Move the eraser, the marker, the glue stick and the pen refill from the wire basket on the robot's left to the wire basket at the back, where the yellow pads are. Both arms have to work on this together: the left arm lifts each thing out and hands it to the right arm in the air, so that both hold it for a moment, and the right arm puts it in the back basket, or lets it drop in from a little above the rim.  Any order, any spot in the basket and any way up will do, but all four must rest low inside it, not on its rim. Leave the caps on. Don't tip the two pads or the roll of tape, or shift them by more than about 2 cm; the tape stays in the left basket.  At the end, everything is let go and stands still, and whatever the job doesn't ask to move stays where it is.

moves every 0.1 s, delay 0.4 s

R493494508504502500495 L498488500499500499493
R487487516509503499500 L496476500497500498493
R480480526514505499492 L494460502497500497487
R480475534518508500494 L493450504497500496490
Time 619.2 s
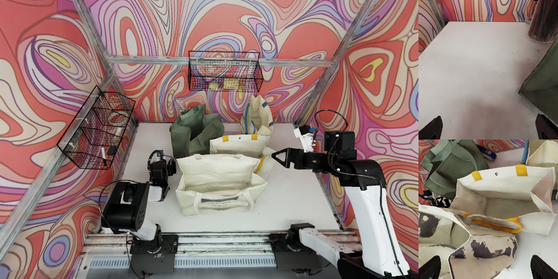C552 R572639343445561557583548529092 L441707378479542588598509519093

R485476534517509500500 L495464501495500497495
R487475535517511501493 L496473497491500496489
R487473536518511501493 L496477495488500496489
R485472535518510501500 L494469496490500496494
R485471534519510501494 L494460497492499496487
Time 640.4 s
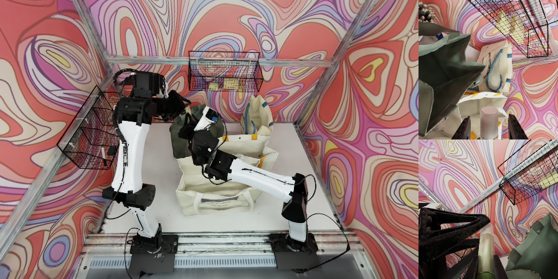C552 R485615373474490596572564526017 L482614384552554566567426508036

R521493524501501494500 L479511495496498507500
R528491530502501492500 L475511492496497508500
R526488525502500492500 L477512493496498508500
R527484523503499492500 L473512489497497510500
R529479521503498492500 L468511485498497512500
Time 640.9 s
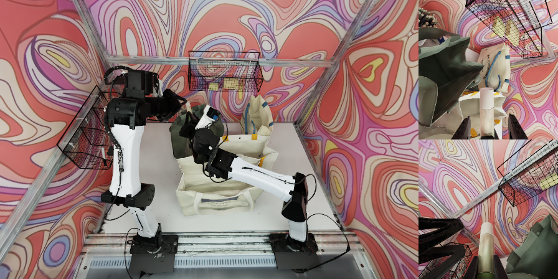C552 R488616377475490596573563526017 L477609379549553569568427507036

R532475522504498492500 L462512482498497514500
R525475513504498494500 L471508485499498511500
R526473514504498494500 L470511485499499512495
R527471515504497494500 L467516485497499514495
R531468518505497493500 L459518484497498517495
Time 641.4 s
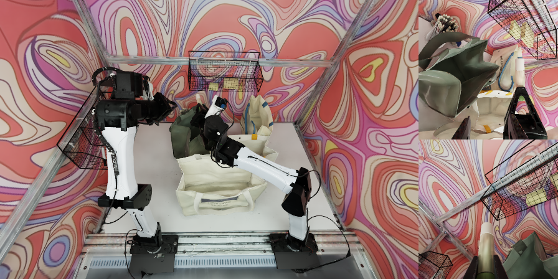C552 R497617392476492597580555525017 L466612375540559570575435513036

R527467513505498496500 L469512488498499514500
R528467513505499495500 L469514487498499514492
R527468513505498494500 L466515487498499515492
R529469517506498493500 L458518485498498517492
R524475513505498494500 L468511490500499515500
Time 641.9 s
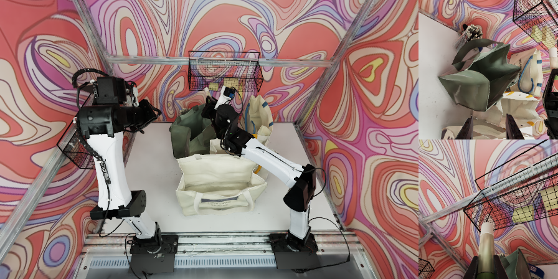C552 R508616404475494597584548525017 L453614369528564571583446516030

R525479516504499493500 L468510491500500515492
R523483518503498492500 L465510492501500516493
R526482521503498491500 L456514490500498518500
R519488517502498492500 L467510493500500515500
R522494519501499490500 L469507494501501515500
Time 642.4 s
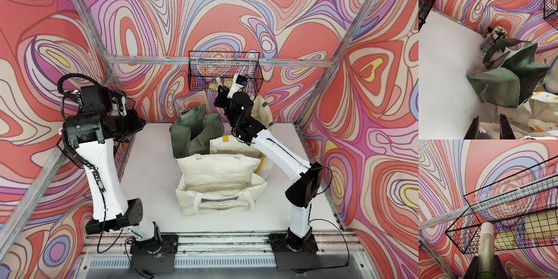C552 R519609412475492596587542526017 L441619362516569570589460520016

R522495520501498489500 L467507494501501516500
R526493522502498488500 L460512491500499517500
R520493516502498491500 L470507494500500514500
R523493516502499490500 L473504496501500513500
R524493516502498490500 L474504497501501512500
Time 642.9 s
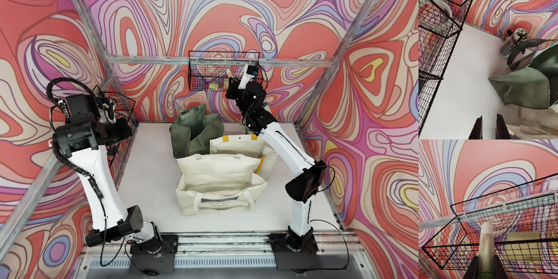C552 R529606421474491596590534528017 L427623357502571570594475524013

R527492519502498488500 L470508495500499512500
R521494514501498491500 L477505497500500510500
R525497515501499490500 L480503499500500510500
R523500514501498490500 L481502499500501509500
R522499514501498489500 L480504497500500508500
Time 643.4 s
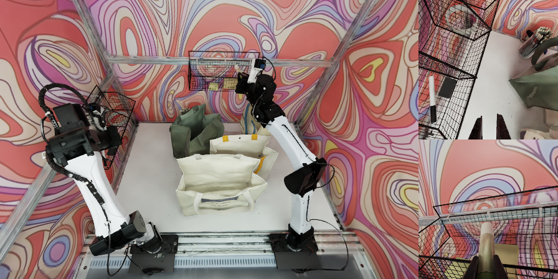C552 R541604430472493596593524529017 L416627353490571570596488526013

R515499510501498492500 L485503498500500506500
R514499508501499492500 L491502501500501504500
R511500506500499493500 L495500503500501503500
R511498505501499494500 L495500503
R510499504501499494500 L496501502
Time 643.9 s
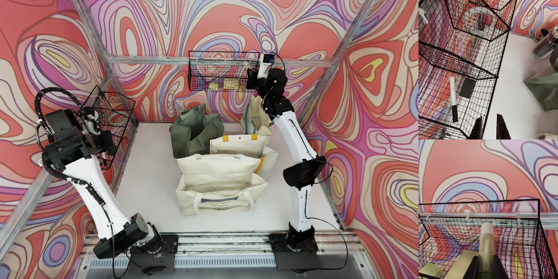C552 R552604437472494596595514529017 L410629351483570569596496527013

R510500504501499495500 L496501502
R510498504501500496500 L496501502
R508497503501500496500 L497501502
R507498503501500496500 L497502501
R507499502501500496500 L498502501
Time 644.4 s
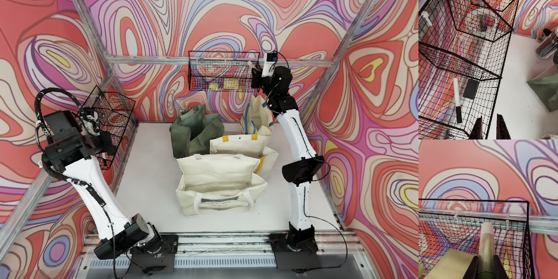C552 R557606440471496595595509530017 L410628351482569570596498526013

R506501502500500496500 L498502501
R504500500
R502497499
R501497498501500499525
R501496498501500499525
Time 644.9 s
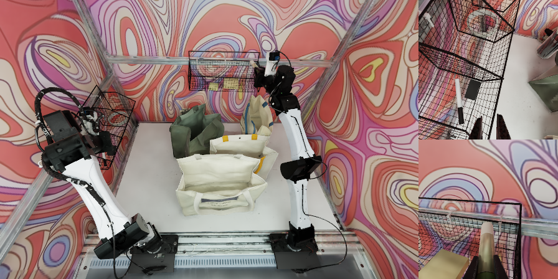C552 R560606442470497595595506530017 L409628351481569570596499526013

R501496498501500499516
R501496499
R501497499
hold
R501505502
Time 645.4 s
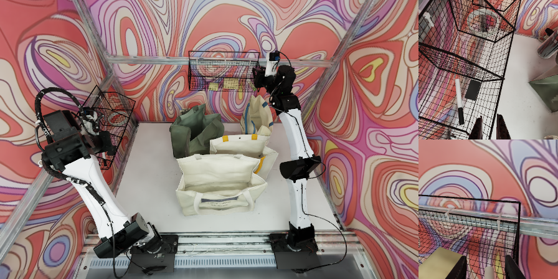C552 R560606442470497595595505530041 L409628351482569570596499527013

R500505502
R500503502
hold
hold
R500497499
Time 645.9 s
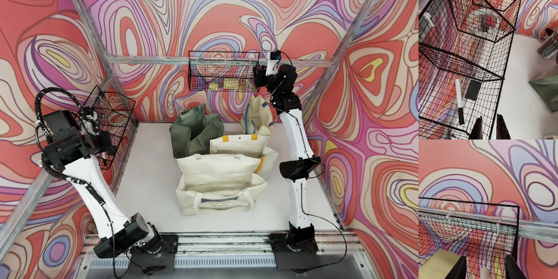C552 R560605442470496595595504530041 L409628351481569570596499527013

R500497499
R500498499
hold
hold
hold
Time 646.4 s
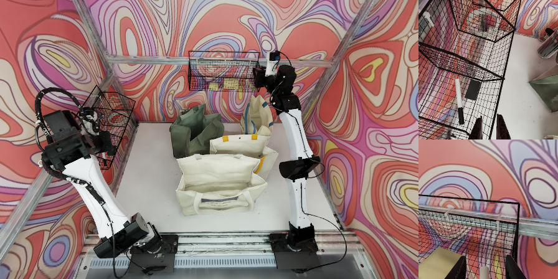C552 R560606442470497595595504530041 L409629351482569570596499527013

R497499498 L499502503495502502527
R495497496 L497506506490504504527
R490495490 L494510508484506507514
R486493485500501502500 L494514508479508509500
R476490475499500502500 L494519504475509511500
R471480463501500504500 L494522502474510512500
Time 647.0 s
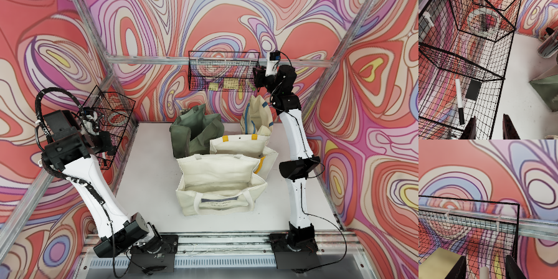C552 R560606442470497595595504530041 L407629352481571568597501526039

R477478471503500504500 L497518496479507509500
R483476469504502505500 L497518494483506507500
R488474465504503506500 L497518495486506506500
R488475459503504506500 L497518499487507506500
R486470452505503507500 L497521503489508504500
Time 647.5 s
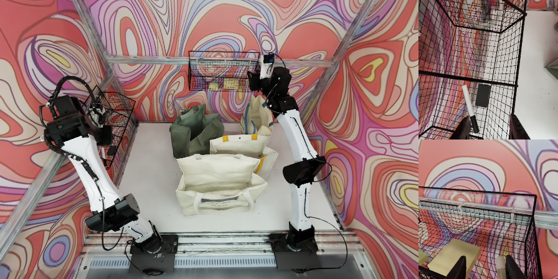C552 R550608435466502594594505533041 L404635359479583551598517513039

R485469449505503507500 L497524504490507502500
R489473449505503507500 L498522504491506501500
R497475463505504506500 L498514504495505501500
R499482463504504506500 L498512505496504501500
R499487461503504507500 L498513504496504501500
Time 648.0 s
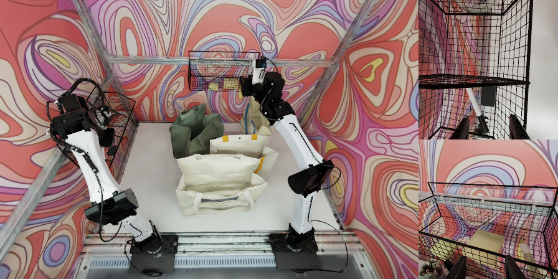C552 R541607423466503594594507534041 L402641359478588542597523503039

R497493456501503506500 L498513504496504500500
R497489450503503507500 L497514504496503500500
R501487449504503508500 L497515505497503500500
R506487460504504507500 L498513504497502500500
R508489463503504507500 L497513503497502500500
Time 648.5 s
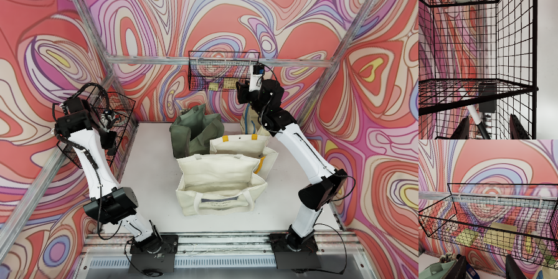C552 R536607409466503594594509533041 L401646360479590539597524497039

R509493467503504507500 L497510502
R507498472502504505500 L497509501
R507496474502503505500 L497509501499501499500
R509494477503503506500 L497507501
R509495479502503506500 L498507500
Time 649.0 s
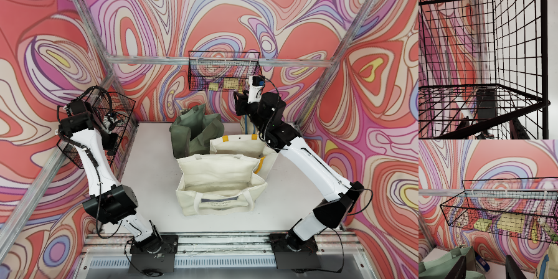C552 R534607393466502594593512534041 L400650361480591537597524494039

R509492485502503505500 L498507500
R508489490503503505500 L498507500
R508490492502503504500 L498507500
R507491492502502504500 L500503499
R507492492502502504500 L501502498
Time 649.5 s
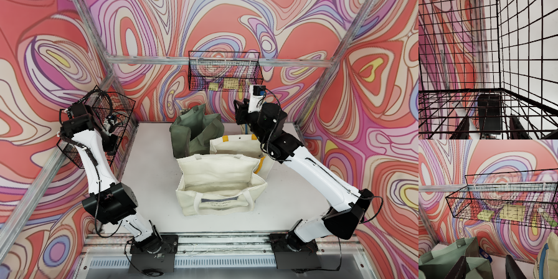C552 R534609387466502594593514533041 L398654362480591536597523493039

R507492492502502504500 L501502497
R506492493502501503500 L501503496
R504494496502501502500 L502501497500501499500
R502497499 L503500496
R500502501 L503500496
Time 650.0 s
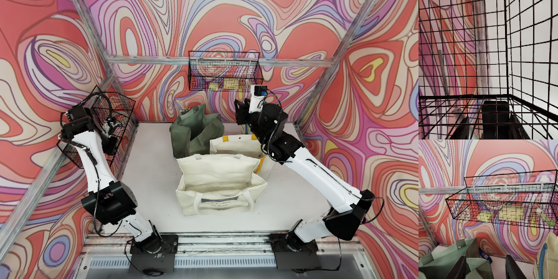C552 R535608386468500595594515532041 L395658362480591535597523493039

R498504501 L503500496
R498503501 L503500496
R498502501 L503500496
R499502501 L503500496
R499502501 L503500496
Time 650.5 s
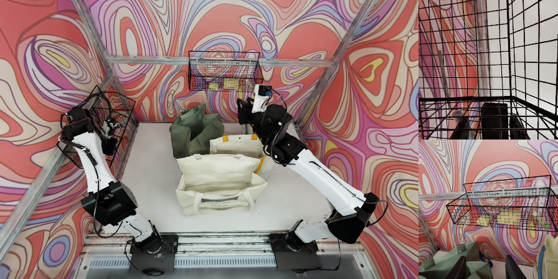C552 R536606385469498595594516531041 L395658362480591537597524493039

R499502501 L503500496
R499502501 L503500496
L503500496
R499502501 L503500496
L503500496
L503500497
L502500498
L502500498
L502500498
L502500499
L502500499
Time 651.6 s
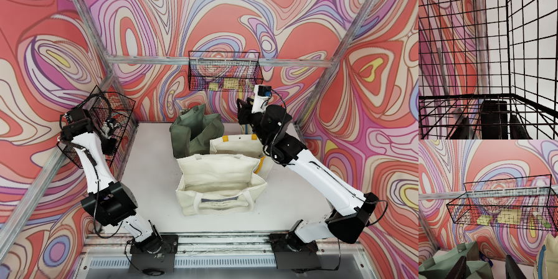C552 R536606385469498595594516531041 L395658362481591536597523493039

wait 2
L501500501500500500495
L501500500500500500495
L500500501500500500492
L499500502501500500492
L498499503501500501492
L496499504502499502492
L496499504502499502492
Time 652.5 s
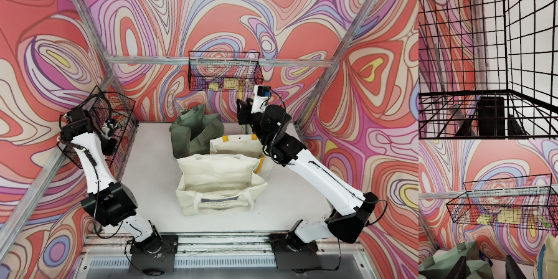C552 R536607385469498595594516531041 L396658360482592535597522492032

L496499504502499502492
L496499504502499502495
L496499503501500502506
L497499502
L498500501
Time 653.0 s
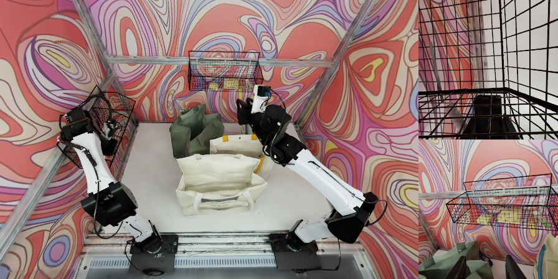C552 R536607385469498595594516531041 L397658360483592535597521492025

hold
hold
hold
L501498499500501499500
L503496499501501498500
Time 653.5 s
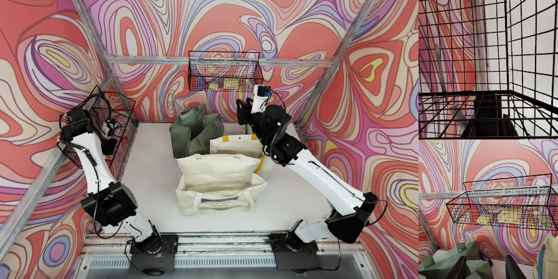C552 R536607385469498595594516531041 L396658361481592536597523493025

L504493499501502497500
L506490499502502496500
L508483499503502495500
L509481498504502493500
L512478498505503491500
L515479499505503489500
L519480500506504487500
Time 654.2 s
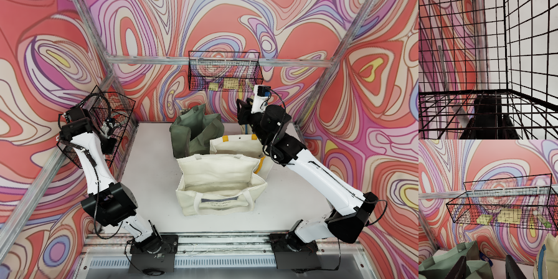C552 R536607385469498595594516531041 L396655361482591538597522493025

L522480500507504486500
L527480499508504485500
L530479499509504485500
R495500499502497499500 L534480500509504485500
R490501499504493498500 L537478499510504486500
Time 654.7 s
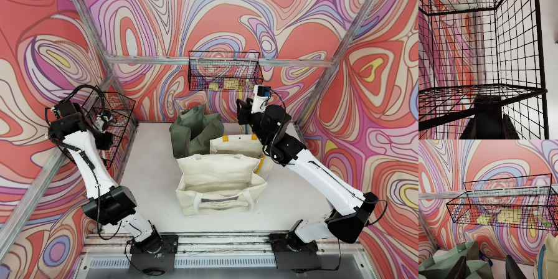C552 R536607385469498595594516531041 L400644361488587547598517492025

R481503498508487495505 L541476500510505487500
R473501497512482493505 L543475501510505487500
R468498495515478492507 L547477505509506486500
R465495494517476492500 L548479507508506485500
R466494493516477493506 L550480510507507484500
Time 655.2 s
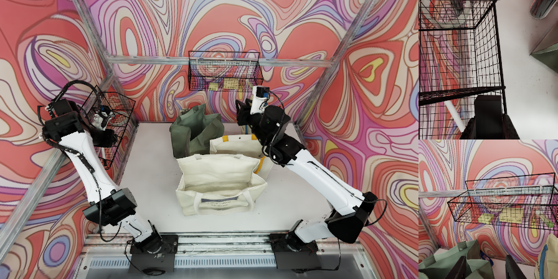C552 R533609385464498593592514535043 L409638361501583556599505491025

R468495493516478493500 L550479511506507483500
R473494493514481494500 L546479509505506484500
R476495493513483495500 L545481510504506484500
R476496492513483495500 L546485512502506483500
R477496492513483495500 L547486515501507482500
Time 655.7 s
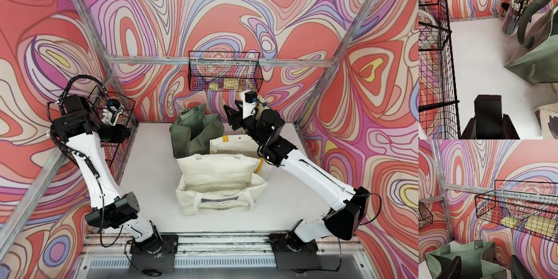C552 R522612385442490581581499559053 L425631364517577562598493483025

R483495494510487496500 L534490513500505486500
R484494494510487496507 L533490514499505486500
R483491493511487496507 L536490514499506486500
R481489493513485496500 L545487516500508484500
R486487494511489498500 L534491511499506487500
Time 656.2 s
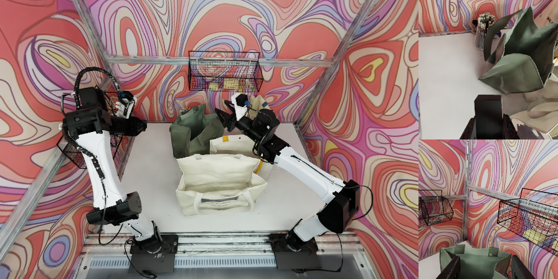C552 R513614384426487566568487572053 L442625368533570564594480474025

R485487493511488498505 L533490513500506486500
R484487493512487497505 L536487515501506486500
R481487493513485497500 L543485518501508484500
R479491493514483496500 L547483519501509484500
R479494493513483495500 L543485519501508484500
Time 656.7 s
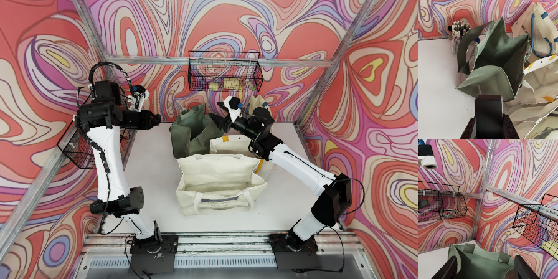C552 R507617383417487554555478580061 L454622372545565561589468468025

R480493492513484495500 L538487516501507486500
R488492493510488497500 L526490511501505489500
R489493492509489497506 L521492511501505490500
R490495494507490497506 L519494512500505491500
R489496496507491497500 L521496512500505492500
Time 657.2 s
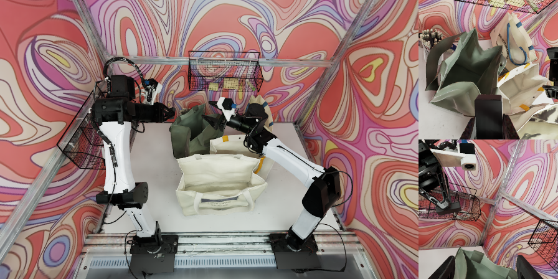C552 R499617382408486536538465585064 L470617377559557557580455461025

R490499497505492496500 L520497512500505493500
R492500498504493497500 L517495509501504494500
R494499498504494497500 L514495508501504494500
R494499498503495497500 L514497509500504494500
R495499499503495497500 L514498509500505495500
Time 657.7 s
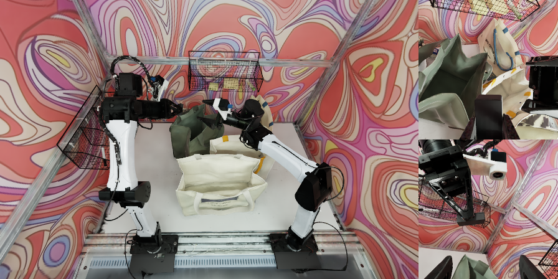C552 R495616380404486523527456586069 L476615380565552555576450458025

R494499499503495497500 L515499509500505495500
R496500499502496498500 L512498508500504496500
R498500500 L509497505501503496500
L507497504501503497500
L506498504500503497500
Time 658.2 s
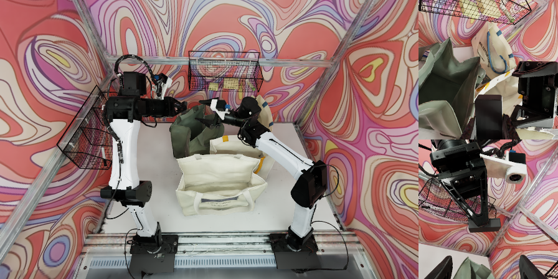C552 R492616380402488516520452585069 L479614381568549554573447456025

L506497502501503497500
R500499502 L506498502500503498500
L505500502500502498500
L504501502
L502502501
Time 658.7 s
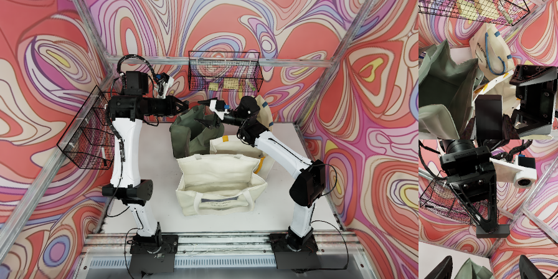C552 R492616379402488514518451585069 L481614382570548554571446455025

hold
L500496498
L499496497
L499496497
L499497497
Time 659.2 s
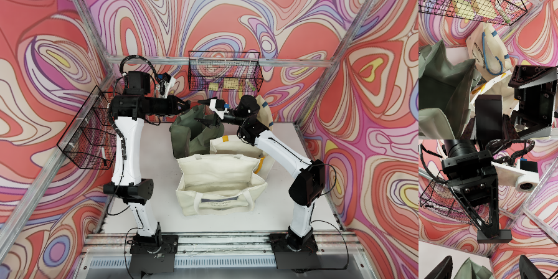C552 R492616380402489514517451585069 L482615383571547552570444455025

L499497497
L499497497
L499498498
hold
hold
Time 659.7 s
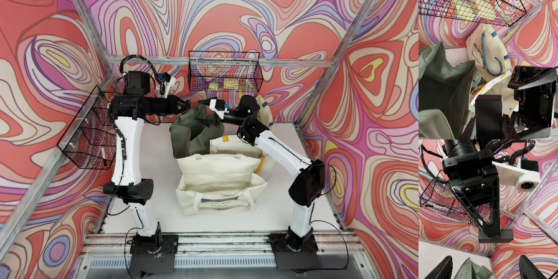C552 R492616380402489514517451585069 L482614383571547552569444454025

hold
R492495504
R485492508
R486494507
R486500506
R484503503498501498500
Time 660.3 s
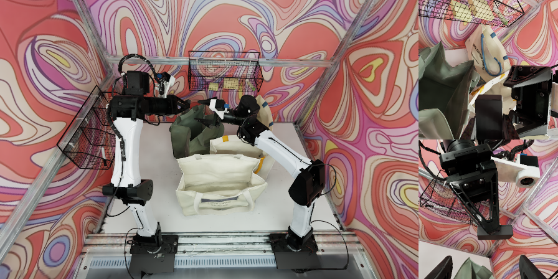C552 R491615380402489514517451585069 L482613382572546553569445454024

R482501503
R484502503 L500502501
R489504503498502499500 L501502501
R490504504498502499500 L500502501
R490503503498502499500 L500502501
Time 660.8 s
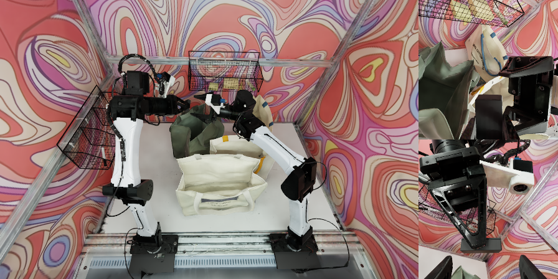C552 R487612383402488512517449584069 L482613382572546553569445454024

R488502502 L500502501
R487502501 L500502501
R490503501 L500502501
R493504502498502499495 L500502501
R496505502498502499495 L500502501
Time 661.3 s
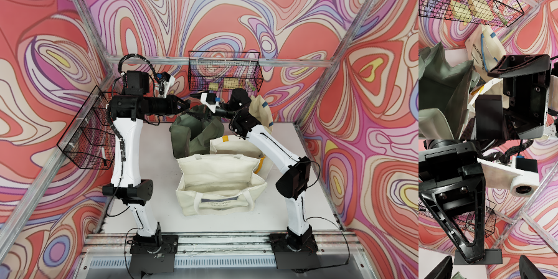C552 R483612384401488512517449584069 L482613382572546553569445454024

R496503502499502499492 L500502501
R496503501499502499492 L500502501
R497503501499502500492
R497503501499502500492
R498502501499501500492
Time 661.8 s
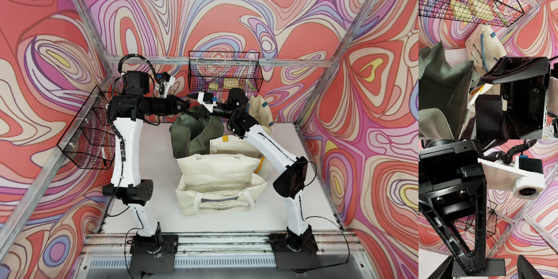C552 R482612384401489512516449585063 L482614382571546552569445454024

R499502502499501500492
R500502503499501500492
R501502503499501500492
R501502503499501500492 L500500498
R501502503499501500492 L500501497
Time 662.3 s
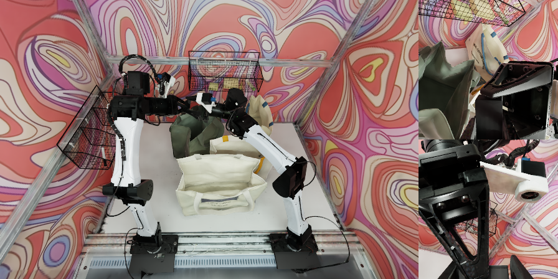C552 R480612384401489513517450585048 L482614383571546553569445454024

R501502503499501500495 L500501497
R501502503499501500495 L500501497
R500501502500501500506 L500500497
L500500497
L500499497
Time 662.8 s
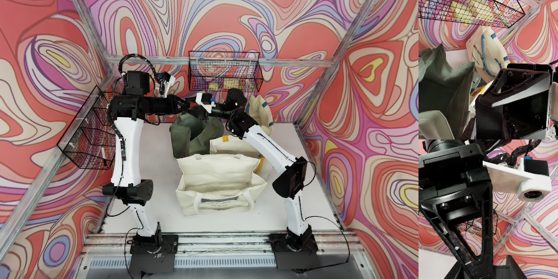C552 R480612383401489513517450585042 L482614383571546553570445454024

L500499497
L500499498
L501499498
L501499498
R501500502 L501499499
L501499499
